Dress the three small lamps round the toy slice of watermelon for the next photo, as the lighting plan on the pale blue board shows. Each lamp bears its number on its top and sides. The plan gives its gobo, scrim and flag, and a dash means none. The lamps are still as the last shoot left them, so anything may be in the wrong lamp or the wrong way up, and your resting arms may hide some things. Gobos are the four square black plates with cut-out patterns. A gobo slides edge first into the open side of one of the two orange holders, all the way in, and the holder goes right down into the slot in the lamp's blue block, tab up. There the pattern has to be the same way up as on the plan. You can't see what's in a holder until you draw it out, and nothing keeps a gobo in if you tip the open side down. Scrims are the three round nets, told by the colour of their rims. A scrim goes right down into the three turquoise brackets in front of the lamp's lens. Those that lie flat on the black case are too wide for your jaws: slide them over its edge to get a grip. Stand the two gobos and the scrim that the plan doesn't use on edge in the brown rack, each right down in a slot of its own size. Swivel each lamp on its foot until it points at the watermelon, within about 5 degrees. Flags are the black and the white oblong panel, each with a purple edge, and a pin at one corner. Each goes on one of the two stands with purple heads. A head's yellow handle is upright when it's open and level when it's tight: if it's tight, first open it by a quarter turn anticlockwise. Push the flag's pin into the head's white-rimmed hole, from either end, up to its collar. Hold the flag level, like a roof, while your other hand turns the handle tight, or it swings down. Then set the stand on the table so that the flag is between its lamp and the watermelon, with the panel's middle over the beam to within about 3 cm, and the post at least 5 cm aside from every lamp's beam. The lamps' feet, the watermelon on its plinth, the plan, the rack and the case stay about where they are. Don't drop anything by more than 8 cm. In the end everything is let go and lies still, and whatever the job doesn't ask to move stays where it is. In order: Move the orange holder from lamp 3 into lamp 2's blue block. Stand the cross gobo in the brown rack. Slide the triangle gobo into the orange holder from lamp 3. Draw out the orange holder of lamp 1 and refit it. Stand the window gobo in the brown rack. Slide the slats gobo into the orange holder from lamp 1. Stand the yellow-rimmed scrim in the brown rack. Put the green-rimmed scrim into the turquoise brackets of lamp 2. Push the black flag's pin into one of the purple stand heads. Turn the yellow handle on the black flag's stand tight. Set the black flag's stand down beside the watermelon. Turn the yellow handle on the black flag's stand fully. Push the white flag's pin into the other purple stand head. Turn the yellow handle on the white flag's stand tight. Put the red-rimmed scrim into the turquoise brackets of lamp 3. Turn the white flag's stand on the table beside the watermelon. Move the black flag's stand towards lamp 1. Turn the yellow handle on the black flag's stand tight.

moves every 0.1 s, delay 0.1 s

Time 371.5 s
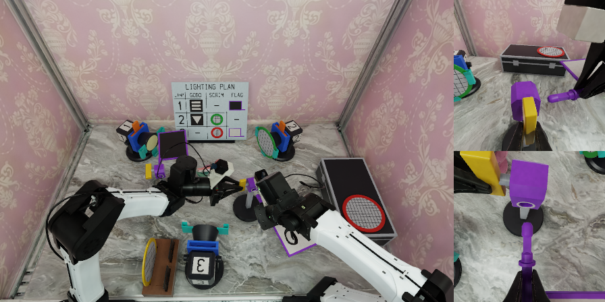C551 R531681346486586549593494537010 L515678364597521515516497401011

L501497500
L500497500
L501497500
L500498500
L500497500
L500498500
L500498500
L500498500
L500498500
L500498500501500499511
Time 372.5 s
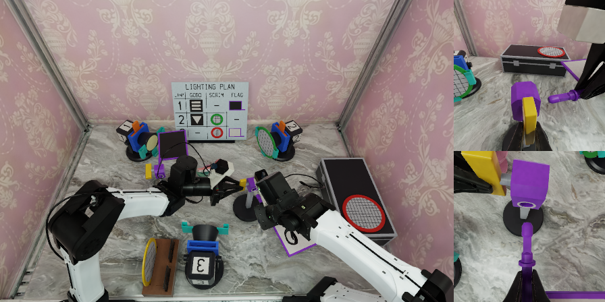C551 R531681346486586549593494537010 L515678364597521516516497401011

L500498500501500499510
L500499500501500499507
L498504500
L497507500497500502500
